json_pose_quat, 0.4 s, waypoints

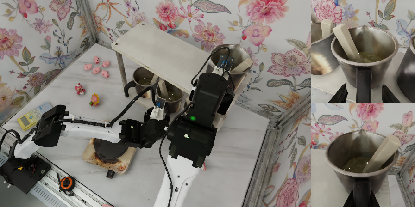R 452 -271 435, 95 2 -31, 2 -100 0, 18. L 448 -98 149, 94 15 -30, 15 -99 -2, 50. Camera 51 -301 880, 47 28 -84, 51 -86 0
{"right": {"position": [0.452, -0.271, 0.435], "rotation": [0.009, -0.810, -0.008, -0.587], "gripper": 0.018}, "left": {"position": [0.448, -0.098, 0.149], "rotation": [0.054, -0.803, -0.052, -0.591], "gripper": 0.050}}

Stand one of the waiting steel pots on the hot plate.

{"right": {"position": [0.447, -0.269, 0.430], "rotation": [0.013, -0.808, -0.022, -0.588], "gripper": 0.000}, "left": {"position": [0.451, -0.099, 0.149], "rotation": [0.049, -0.804, -0.050, -0.590], "gripper": 0.000}}
